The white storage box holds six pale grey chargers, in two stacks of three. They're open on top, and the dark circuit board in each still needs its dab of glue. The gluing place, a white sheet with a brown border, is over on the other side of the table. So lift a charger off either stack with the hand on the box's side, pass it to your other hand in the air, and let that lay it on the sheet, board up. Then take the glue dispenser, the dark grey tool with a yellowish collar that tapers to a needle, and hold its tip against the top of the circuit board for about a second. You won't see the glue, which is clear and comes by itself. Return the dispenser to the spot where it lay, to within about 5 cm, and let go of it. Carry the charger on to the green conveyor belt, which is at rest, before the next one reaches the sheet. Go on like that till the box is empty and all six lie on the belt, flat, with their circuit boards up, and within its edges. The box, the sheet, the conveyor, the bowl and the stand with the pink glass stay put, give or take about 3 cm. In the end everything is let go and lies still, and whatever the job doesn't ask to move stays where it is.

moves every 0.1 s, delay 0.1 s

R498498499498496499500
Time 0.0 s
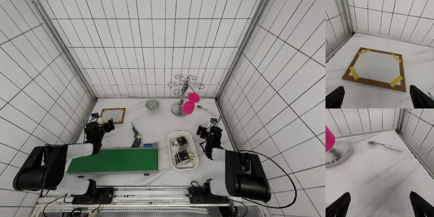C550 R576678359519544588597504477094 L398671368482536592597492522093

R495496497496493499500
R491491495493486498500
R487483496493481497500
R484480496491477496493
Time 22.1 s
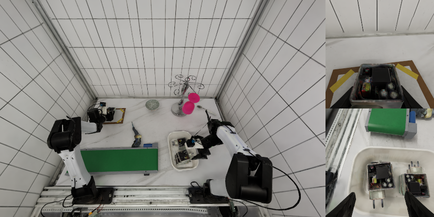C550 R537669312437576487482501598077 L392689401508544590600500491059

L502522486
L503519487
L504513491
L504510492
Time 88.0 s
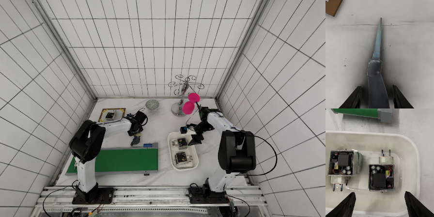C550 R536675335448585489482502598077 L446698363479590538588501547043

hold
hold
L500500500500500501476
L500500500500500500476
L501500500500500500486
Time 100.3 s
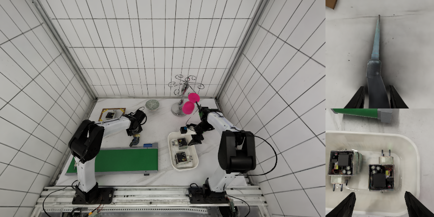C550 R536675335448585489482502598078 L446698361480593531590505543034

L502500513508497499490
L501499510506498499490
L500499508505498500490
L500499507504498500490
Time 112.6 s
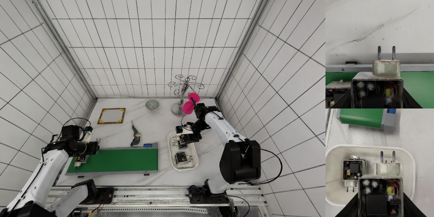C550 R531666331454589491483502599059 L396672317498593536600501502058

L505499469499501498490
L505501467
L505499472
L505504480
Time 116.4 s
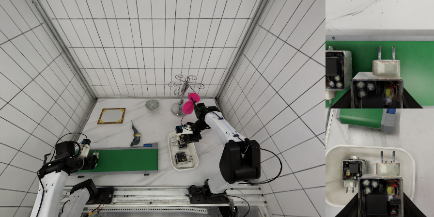C550 R531666331454588491483501599059 L397678303498593537600501503058

L501520499
L501516498
L500511499
L500508499
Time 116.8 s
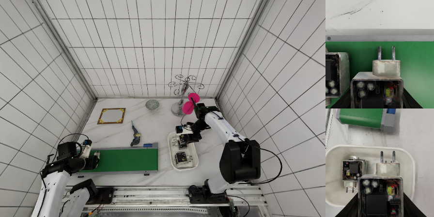C550 R531666331454588491483501599059 L397681303499593538600501502058

L500508498
L501508497
L501509497
L501508497498499499516
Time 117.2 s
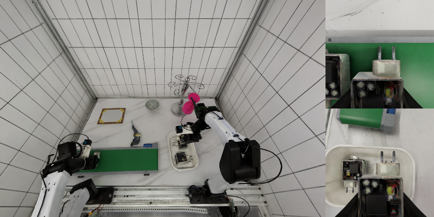C550 R531666331454588491483501599059 L397681304498592538600501502058

L500505498499499500516
L499502499500499500512
L500502498
L500501498
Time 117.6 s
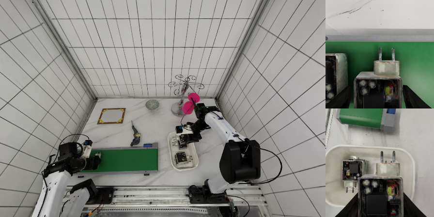C550 R531666331454588491483501599059 L397683303499593538600500503073

hold
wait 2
L500488499
L500477499
L502462500
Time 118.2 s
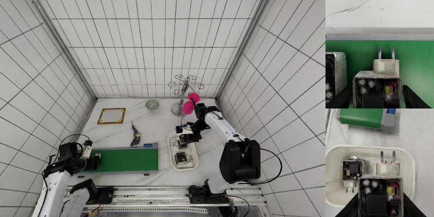C550 R531666331454588491483501599059 L398682303499593537600500503073

L503452502502502500500
L505452500501502499500
L518463501502509495500
L531473503504515492500
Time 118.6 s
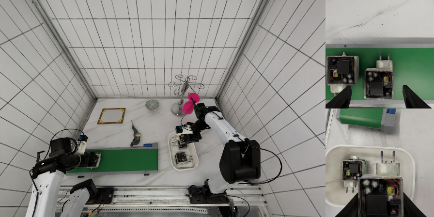C550 R531666331454588491483501599059 L397668305497591541600502502073

L540483506506520489500
L543486509509522488500
L543485513512523488500
L544484516514524489500
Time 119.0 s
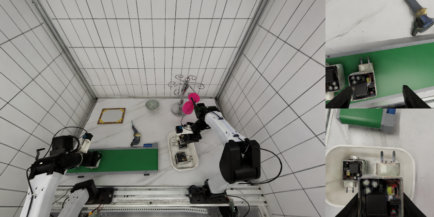C550 R531666331454588491483501599059 L408663306513589544599494484073

L544485517515524489505
L544486517515524489505
L543486517515524488500
L543485518516524488500
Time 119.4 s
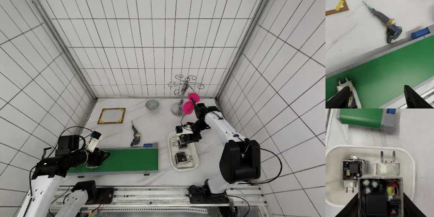C550 R531666331454588491483502599059 L420661310532581549591488461077

R490498501499499504490 L544485518516524488500
R480496501498498507490 L545485518516525489500
R466493501497497512490 L541485517515523489500
R457489504498498515490 L537484517515521490500
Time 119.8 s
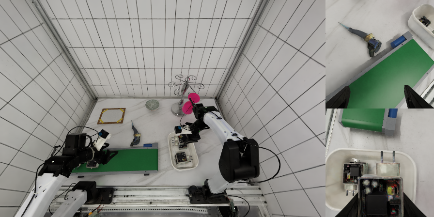C550 R528666331452587487481504598059 L432659314551571549579485440077

R457486507499499516490 L532485515514519491500
R455483509500499517490 L532485513514519491505
R454482510500500518490 L532486512513519491505
R452482510500499518490 L532486511513519491500
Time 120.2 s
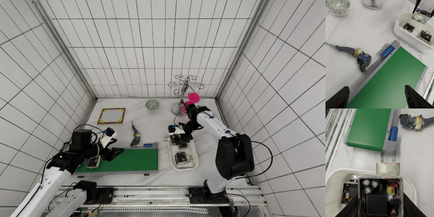C550 R515665330441579482477506597059 L441657317563563546567485427080

R451482510499499518490 L532485511514519491500
R450482510500500518490 L532485510514519491500
R451482509500500518490 L532484509514518491500
R454483507501500515490 L531484509514518491500
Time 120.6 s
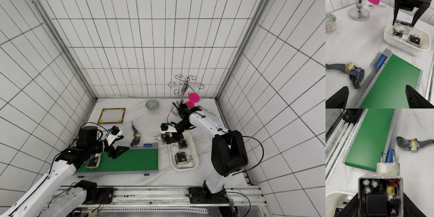C550 R501663330431569478474505596059 L449655320574555539554487417081

R458486506501501512490 L528485508513517491500
R464488506501501510490 L525485507513516492500
R473489507501502508490 L520486504511513493500
R478491507501502506490 L518486503510512494500
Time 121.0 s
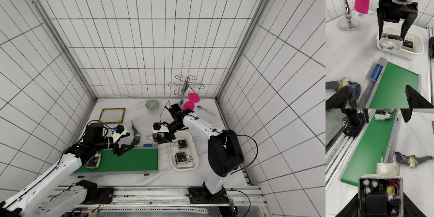C550 R489661329426562476473505596059 L456655323581548533542490410081

R481492506502502505490 L515487503509510495500
R482493504502501504490 L514488503508509495500
R484494504502501504490 L513487503508509495500
R488494504502501503490 L511487502508508496500
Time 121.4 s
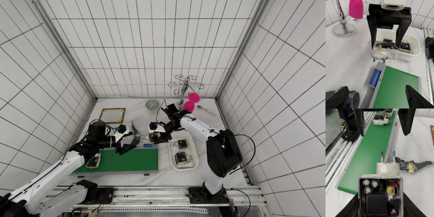C550 R484660328424561476473505596059 L459654324585544529536492407081

R489495505502501503490 L510487502508508496500
R489496504503501503490 L510487502507507496500
R488496504503500503490 L511487503507507496500
R490497504503500502490 L510487503507507496500
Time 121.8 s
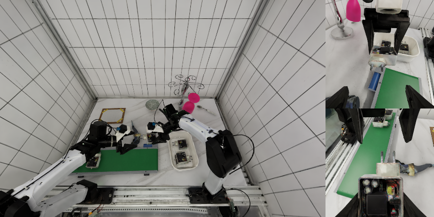C550 R482660328424560476474505596059 L461654324586542528533494406081

R493496505503500502490 L508487502506506496500
R496496507503501502490 L507486502506505497500
R496496508504501502490 L506486502506505497500
R497496508504501502490 L506487502506504497500
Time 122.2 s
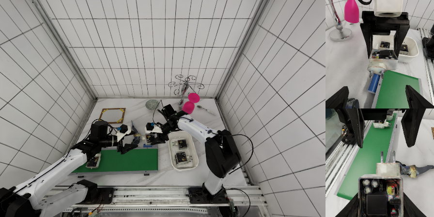C550 R480660327424560475474506596059 L462654324587542526531494405081

R497496507504501502490 L505487502506504497500
R497496506503500502490 L505489502505504498500
R498497505 L503492501503503499500
R499497504 L502496500
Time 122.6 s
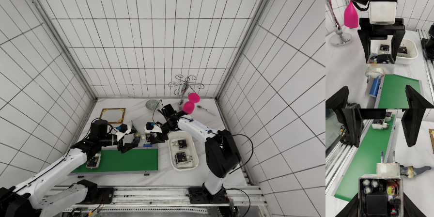C550 R480660328423559477474504596059 L463651325589539525528498404081

R499498503
R499497503 L500502499
R500497502 L499502499
R500498502 L499502499
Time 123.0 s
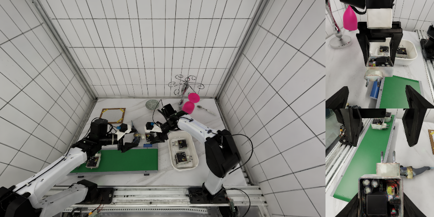C550 R479659329423559477474503596059 L463650325589538525527499404081

L499502499
L499502499
L499502499
L499502499
hold
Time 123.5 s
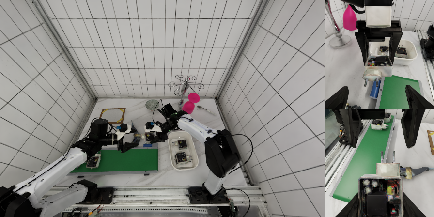C550 R479659329423559477474503596059 L463650325589538525527499404081

hold
hold
L509506502
L518511504501500499500
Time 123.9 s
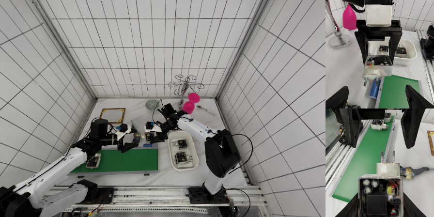C550 R479659329423559477474502596059 L463651325589538524527498404081

L525515506
L522516509
L518511512501496499500
L513506513502495499500
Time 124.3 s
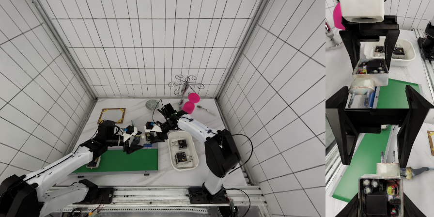C550 R479659329423559477473502596059 L471655324590538520523498403081

L511505511502495499500
L509506510501496500500
L508506509501496500500
L507507508500496500500
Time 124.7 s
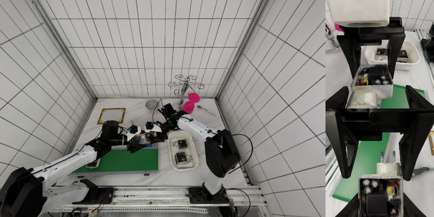C550 R479659329423559477473503596059 L475656326590537522524499403081

L508505508500497500500
L508505508500497500500
L506504508500497500500
L504501507501497499491
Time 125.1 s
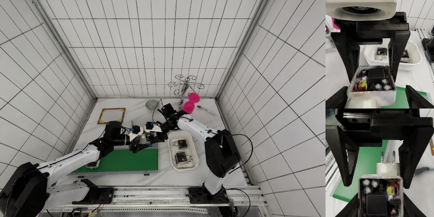C550 R479659329423559477473503596059 L477658326590538522524499403081

L502498507502497499491
L501498507501497499494
L501500506501497500500
L501500505
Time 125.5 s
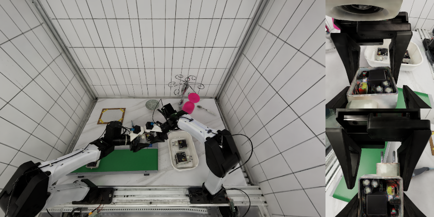C550 R479659329423559477473503596059 L477658327590538522525499403073

L501500504
L501500503500498500495
L500501502500499500495
hold
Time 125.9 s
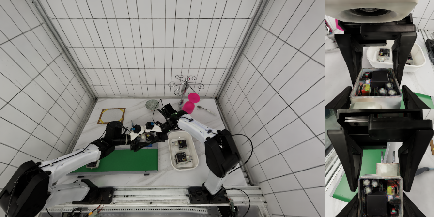C550 R479659329423559477473503596059 L478658328589538525527500404070

hold
hold
hold
L500500500500500500477
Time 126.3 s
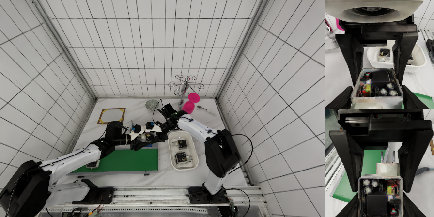C550 R479659329423559477473503596059 L478658328589538525527500404068

L500500500500500500477
L500500499500500500488
L500500500500500500488
L500500500500500500488
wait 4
R500500500500500500520
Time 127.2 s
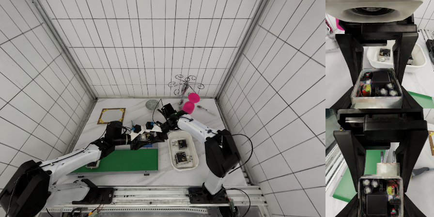C550 R479659329423559477473503596059 L478658328589538525527500404058

R500500500500500500520
R500500500500500500515
hold
hold
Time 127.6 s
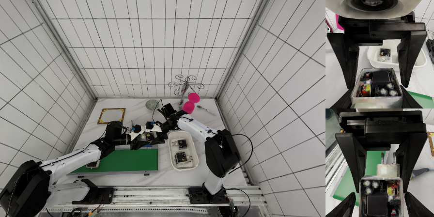C550 R479659329422558477473503596077 L478658328589538525527500404058

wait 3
R510495502 L489500496
R518489505 L478500494
R531484505501501498500 L466501497499498500490
R539482503501501497500 L460499503501496499490
R541483496501499497500 L462499505501496499490
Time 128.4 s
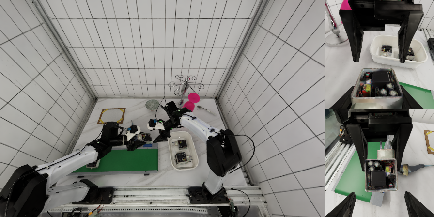C550 R484657332423560479475502597077 L471659329588539528531498405058

R541491486502499494500 L466502511501495500490
R541500479503499492500 L470503517500493500490
R542509475503499489500 L471504523501491500490
R533513479502499490500 L481503517501494499490
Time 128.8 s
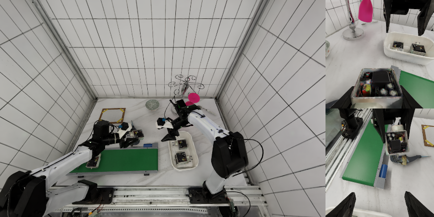C550 R496654331424563481476502597077 L459660335584539538542498409058

R533518481502500489500 L481502521502494499490
R536521479502500488500 L478499525503492499490
R542523477503501486500 L472500532503489500490
R533516482503501489500 L480495526504492500490
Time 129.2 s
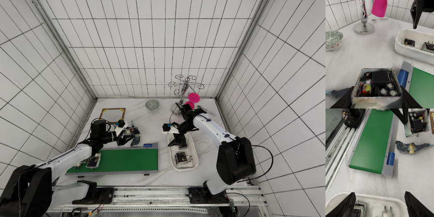C550 R506659326430569482478503597077 L451664341579541545551495414058

R532517482503500489500 L480492529505491500490
R535520481502500488500 L477491534505489500490
R542524478502501486500 L469494540504486500490
R533518481502501488500 L476494532504489500490
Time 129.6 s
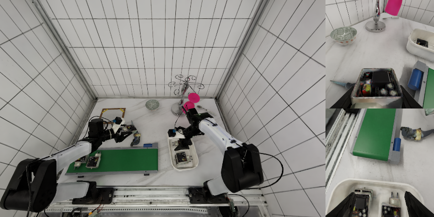C550 R515664322436575485480502598077 L444666348574542552559495420058

R531516481502500488500 L476493532504488501490
R531517481502500488500 L474493534504488501490
R536521479501500488500 L468494541504485501490
R529517482500500490500 L474494533504488500490
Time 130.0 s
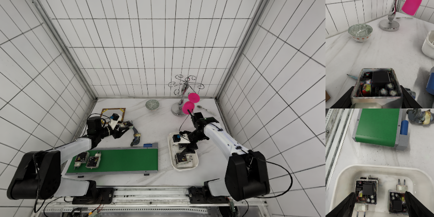C550 R524669318442581489482501598077 L437668357567543560569495428058

R523513485500499491500 L474494532504488501490
R520512485500499491500 L473493534504487501490
R522513483500500491500 L466494541504484501490
R518510485500500493500 L473493533504487501490
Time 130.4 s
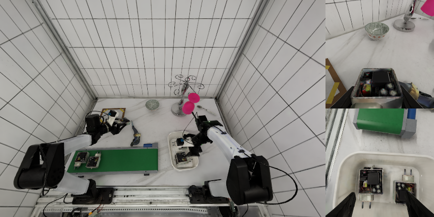C550 R530673316447584490483501599077 L430670365559544568577495436058

R515508487500499494500 L472493532504487501490
R513508489500499494500 L471494534504487501490
R514509488499499494500 L464495541504484501490
R512507488499499495500 L471494532504487501490
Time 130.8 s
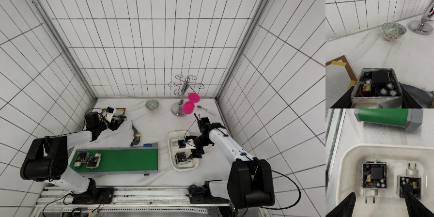C550 R533674314450586491483501599077 L423672374550545574584495446058

R510505490499499496500 L471493532504487501490
R507504490499499496500 L469493534504486501490
R506504490499500496500 L463495541504484502490
R506503490499500497500 L469494531504487502490
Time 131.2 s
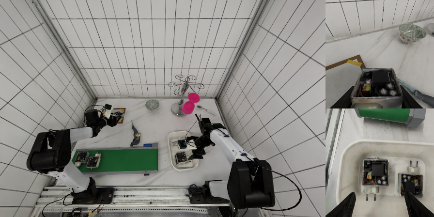C550 R534675314451587491483500599077 L415674382540546579590496457058

R505503490499500497500 L469495530503486501490
R504503493 L468495532503486501490
R503502495 L463496540503484501490
R502502496 L469495531503487502490
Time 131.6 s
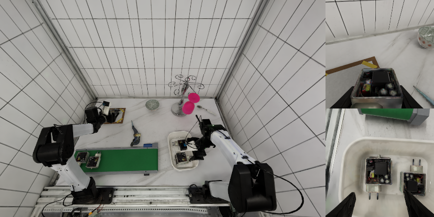C550 R535676313453588492483500599077 L408676391529547583595497469058

R501501497 L470498527503487502490
R500500498 L472501525503487501490
L471503527503487501490
L473501524503489501490
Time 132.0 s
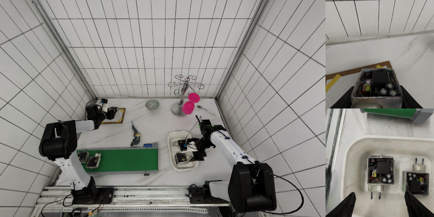C550 R536676312454588491483502599077 L401678398519548586598497479058

L477500519504491501490
L482499515504493502490
L485500513504495502490
L487500512504495501490
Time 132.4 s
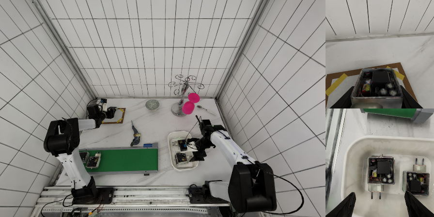C550 R536676312454588490483502599077 L397683402513549586599498486058

L488497511505496501490
L489495510505497501490
L490495510505497501490
L490497509505497501490
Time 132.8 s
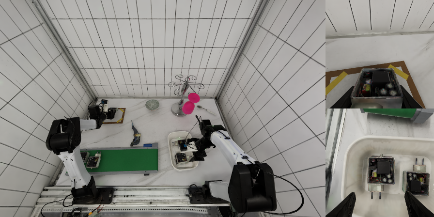C550 R536676312454588490483502599077 L396685403512550586599498488058

L490497509505497501490
L491495508505498501490
L491492507505498501490
L491491507505498502490
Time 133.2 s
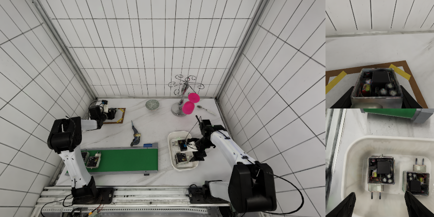C550 R536676312454588490483502599077 L396687403511549586599498488058

L491492506504498501490
L491493506504498501490
L492494505503498501490
L495495505
